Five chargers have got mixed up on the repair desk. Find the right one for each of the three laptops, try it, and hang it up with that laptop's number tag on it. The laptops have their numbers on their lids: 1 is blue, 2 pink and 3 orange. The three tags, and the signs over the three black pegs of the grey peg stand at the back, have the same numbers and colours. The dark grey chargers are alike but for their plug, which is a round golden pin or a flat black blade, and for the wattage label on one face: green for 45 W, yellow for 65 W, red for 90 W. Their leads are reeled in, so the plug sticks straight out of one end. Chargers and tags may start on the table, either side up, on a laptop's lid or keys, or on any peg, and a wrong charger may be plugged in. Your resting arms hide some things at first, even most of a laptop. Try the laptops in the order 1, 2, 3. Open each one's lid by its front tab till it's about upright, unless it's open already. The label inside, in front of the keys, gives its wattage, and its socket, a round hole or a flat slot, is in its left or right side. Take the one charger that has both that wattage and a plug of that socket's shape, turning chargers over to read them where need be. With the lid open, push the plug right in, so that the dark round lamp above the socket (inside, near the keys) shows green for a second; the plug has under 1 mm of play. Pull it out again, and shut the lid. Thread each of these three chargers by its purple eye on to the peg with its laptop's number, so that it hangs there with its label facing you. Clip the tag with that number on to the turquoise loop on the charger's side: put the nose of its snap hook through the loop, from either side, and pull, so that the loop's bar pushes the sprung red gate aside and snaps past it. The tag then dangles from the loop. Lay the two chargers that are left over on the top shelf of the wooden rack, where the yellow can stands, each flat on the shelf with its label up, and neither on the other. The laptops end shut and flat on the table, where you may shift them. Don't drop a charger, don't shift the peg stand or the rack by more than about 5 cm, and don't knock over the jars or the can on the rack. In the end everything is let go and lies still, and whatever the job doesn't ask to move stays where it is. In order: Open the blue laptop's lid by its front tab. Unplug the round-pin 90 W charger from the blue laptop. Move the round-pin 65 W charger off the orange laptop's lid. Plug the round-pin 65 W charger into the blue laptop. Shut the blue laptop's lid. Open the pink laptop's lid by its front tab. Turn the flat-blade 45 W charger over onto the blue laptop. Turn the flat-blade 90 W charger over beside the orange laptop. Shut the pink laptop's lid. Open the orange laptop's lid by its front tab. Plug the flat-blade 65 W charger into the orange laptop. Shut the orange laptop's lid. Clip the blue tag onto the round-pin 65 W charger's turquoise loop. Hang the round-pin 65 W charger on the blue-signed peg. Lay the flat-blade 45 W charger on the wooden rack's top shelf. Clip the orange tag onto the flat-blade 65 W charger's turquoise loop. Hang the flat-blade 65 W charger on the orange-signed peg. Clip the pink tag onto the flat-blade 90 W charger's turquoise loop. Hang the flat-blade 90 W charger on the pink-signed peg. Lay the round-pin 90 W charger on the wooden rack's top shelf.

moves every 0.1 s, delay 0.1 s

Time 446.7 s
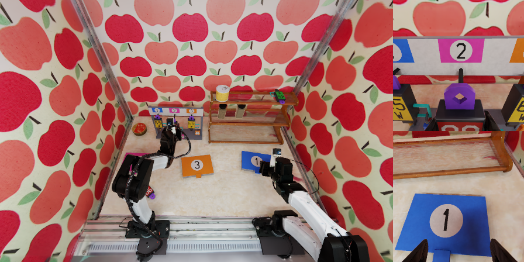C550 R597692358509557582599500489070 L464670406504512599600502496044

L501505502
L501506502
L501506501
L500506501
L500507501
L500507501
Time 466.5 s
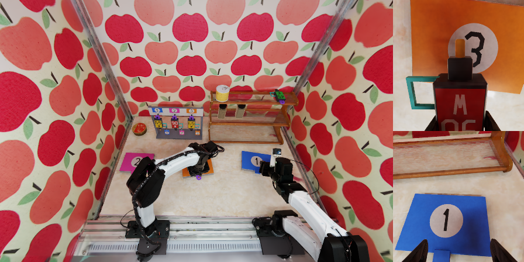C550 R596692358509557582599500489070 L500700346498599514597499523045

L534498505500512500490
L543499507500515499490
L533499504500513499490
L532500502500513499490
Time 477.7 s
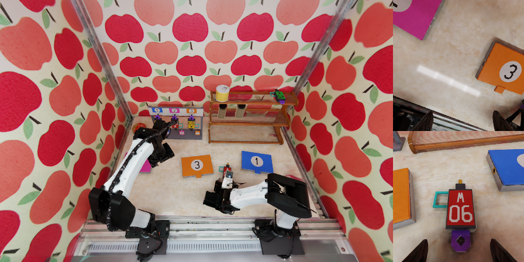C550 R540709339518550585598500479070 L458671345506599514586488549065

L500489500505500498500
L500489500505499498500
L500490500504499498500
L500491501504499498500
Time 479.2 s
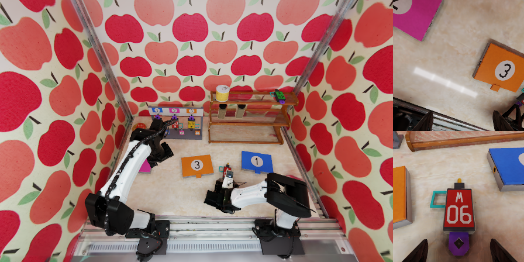C550 R542711341519550584598499479070 L458668345508598519586484549065

R498507516
R498507516
R499506516
R498504514
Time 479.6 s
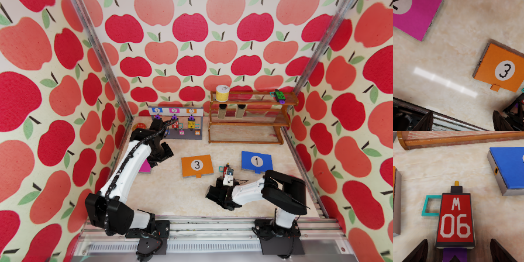C550 R543713345519550584598498479070 L458668345508598519586484549065

R498503511
R499503510
R499503510
R500504511
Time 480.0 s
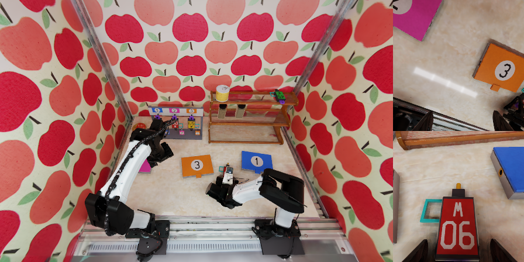C550 R543715348518550584598499480070 L458668345508598519586484549065

R500503510
R500502507
R499500505
R498499504
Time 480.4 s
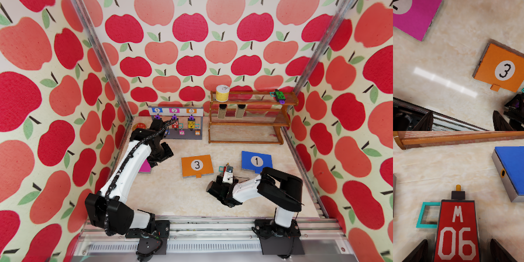C550 R544716349518550585598499480070 L458668345508598519586484549065

R499500504
R500500504
R500500503
R499499502
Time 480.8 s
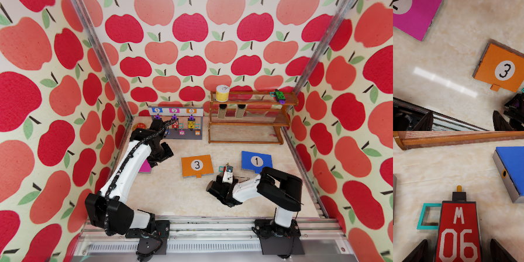C550 R544716350518550585598499480070 L458668345508598519586484549065

hold
hold
R500499500500501500460
R499499500500501500460
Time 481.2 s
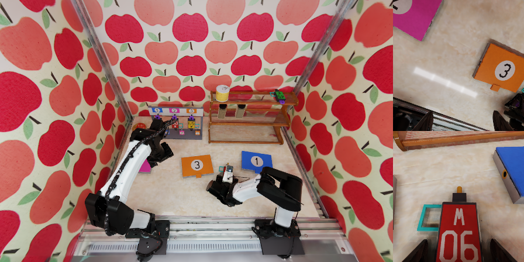C550 R544716350518550585598499480061 L458668345508598519586484549065

R500499500500501500460
R500499501501501500460
R500499500501501500460
R500499500501501500460
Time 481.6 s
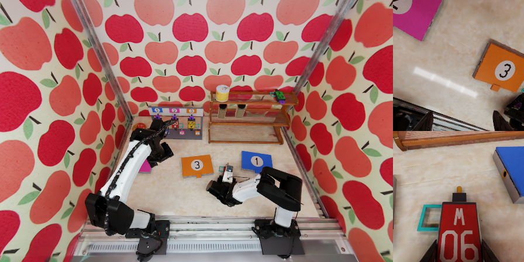C550 R543716350518550585598499479044 L458668345508598518586484549065

hold
hold
hold
hold
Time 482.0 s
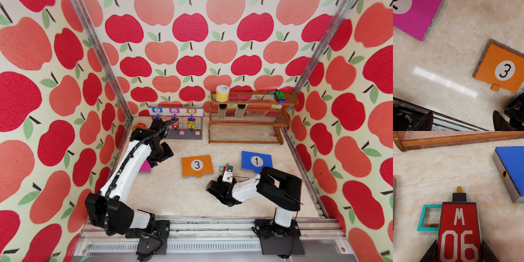C550 R543716350519550584598500479044 L458668345508598518586484549065

R501490500
R501480501
R505462505
R506445510501499502490
R514435521502497503490
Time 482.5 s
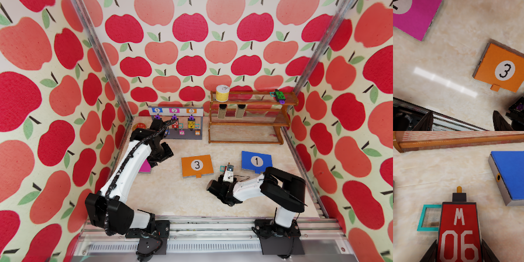C550 R545712350520551584598498478044 L458668345508598518586484549065

R523437529501495501490
R530442533500493498490
R530447533499491496490
R527449532498488496490
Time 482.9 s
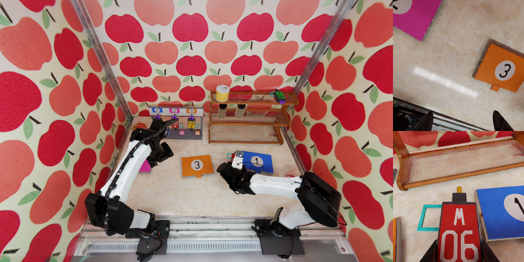C550 R554692360520549585597503476044 L458668345508598518586484549065

R523446534499487497490
R519440536501486499490
R517435538502486500490
R518434537503486501490
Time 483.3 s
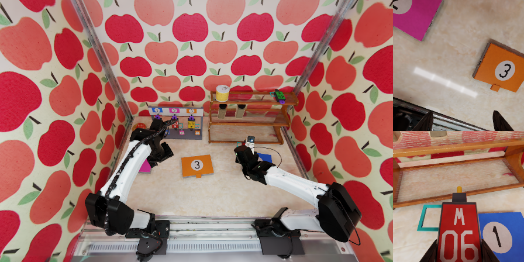C550 R567678371519551584598498479044 L458668345508598518586484549065

R518434536503485501490
R518433535504485501490
R518432535504485501490
R517433536504485501490
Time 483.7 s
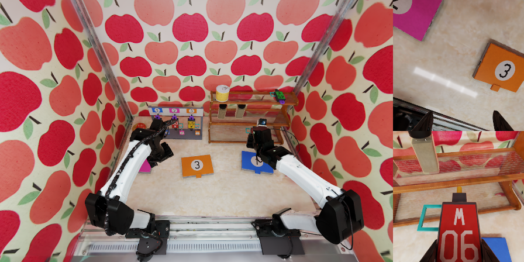C550 R578661383515552584599498483044 L458668345508598518586484549065

R517437537504485500490
R514444536504485500490
R512448536504486500490
R507457536504487500490
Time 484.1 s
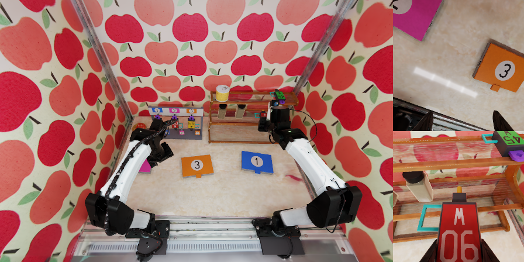C550 R589643397510553584599498489044 L458668345508598518586484549065

R503462537505488500490
R498472538506489501490
R495478540506490501490
R494482542507492501490
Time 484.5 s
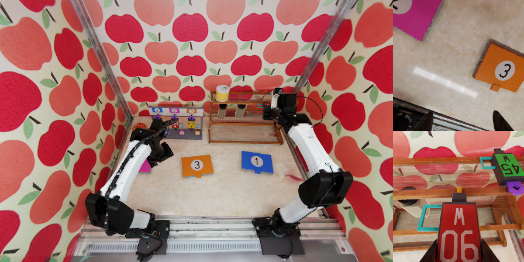C550 R592640409506555583600498494044 L458668345508598518586484549065

R494482543508493501490
R494481542509494501490
R495481538510495500490
R495481527509495500490
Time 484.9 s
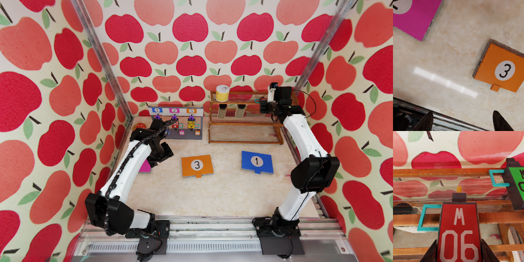C550 R592642420505556583600498496044 L458668345508598518586484549065

R495482523509495500490
R495483522508495500490
R496484523508495501490
R496485521507495501490
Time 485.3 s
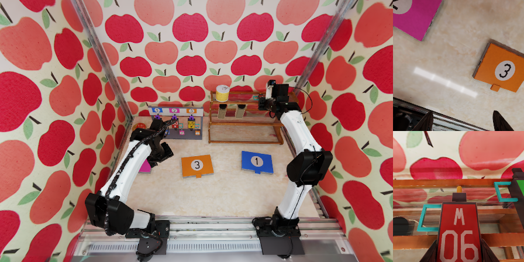C550 R592642426505554584600498496044 L458668345508598518586484549065

R496486517507496501490
R496487515507496500490
R495488514506496500490
R495488512506496500490
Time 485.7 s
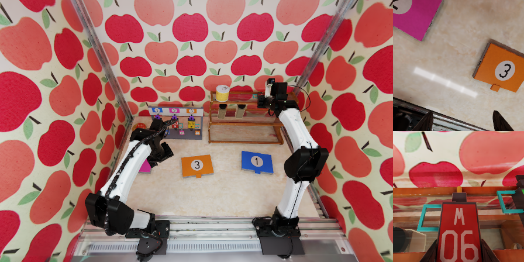C550 R592642430504553584600498496044 L458668345508598518586484549065

R495489513506496500490
R495490512506495500490
R495490512506495500490
R495490510505495500490
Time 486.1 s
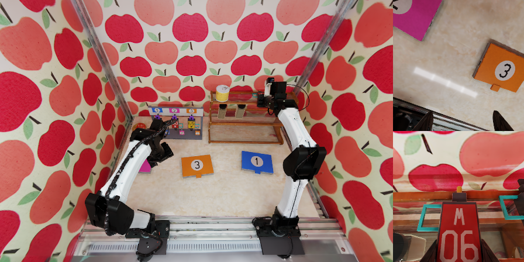C550 R592642432504553585600498496044 L458668345508598518586484549065

R496490508505496500490
R496490507505496500490
R496490506505496500490
R496490506505496501490
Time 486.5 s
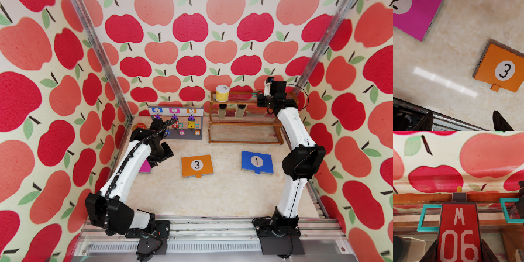C550 R592642433504552585600498496044 L458668345508598518586484549065

R496490506505496501490
R496490505505497501490
R497490504504498500490
R498491503504499500490
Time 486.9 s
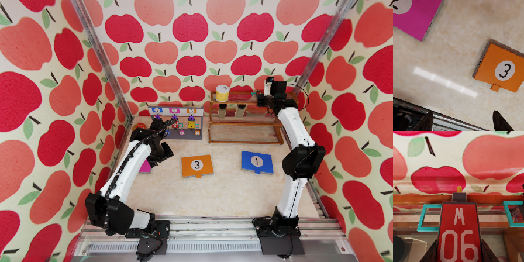C550 R591642434502552586600499499044 L458668345508598518586484549065

R499491502503500500490
R500491501
R500493500
R500494500
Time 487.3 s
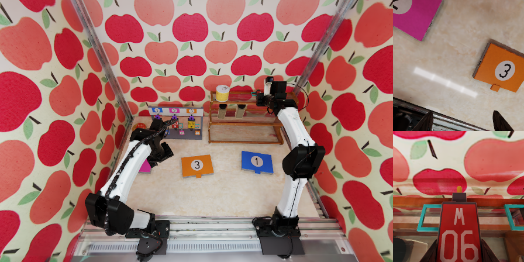C550 R591641435501550586600499500044 L458668345508598518586484549065

R500495500
R500496500
R501497500
R500500499
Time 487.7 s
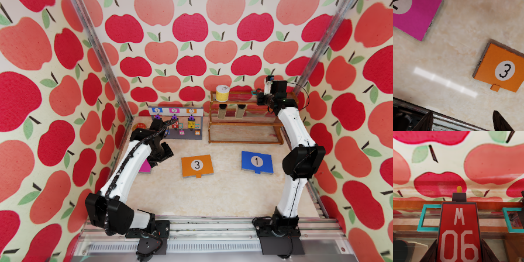C550 R591640435501549587600499500044 L458668345508598518586484549065

R500502499
R500502499
R501502499
R501502499
R500502499
R500502499
R500502499
R501502499
R501504499
R500507499
R500510499
R500510499499500501490
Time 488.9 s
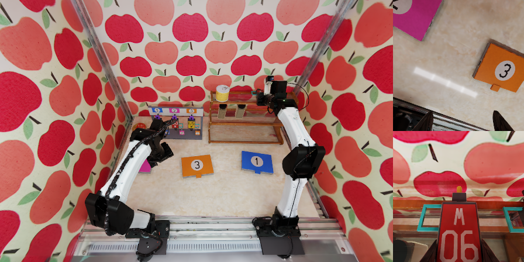C550 R591642435501550586600499500044 L458668345508598518586484549065

R500503500
R500503498
R499504497
R499504497
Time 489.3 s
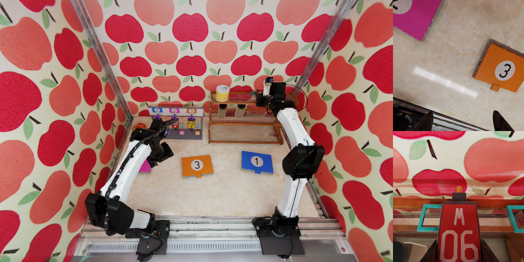C550 R591643436501549587600499500044 L458668345508598518586484549065

R499504496
R499503496499500500524
R499504496498500500524
R500504496498500500522
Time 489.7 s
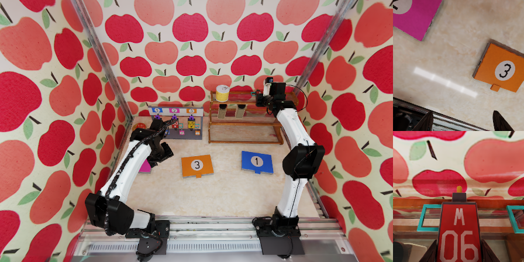C550 R591643436501549587600499500056 L458668345508598518586484549065

R501504496
R500504496
R500503496
R500502496
